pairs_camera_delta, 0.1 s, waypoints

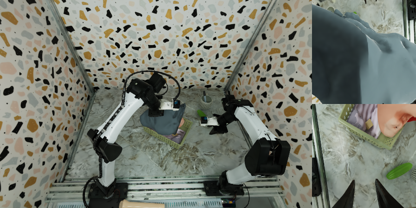R 315 149 815, -35 57 74, 3 -78 62, 44. L 31 45 722, 40 44 81, -6 89 -46, 4. Camera 875, 0 -64 -77

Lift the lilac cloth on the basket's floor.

R: position x=-2 y=-8 z=-11 rotation rx=+1.4 ry=+2.1 rz=+10.2 grip=+1 | L: position x=+25 y=+18 z=+20 rotation rx=-4.7 ry=-0.9 rz=+2.6 grip=-4
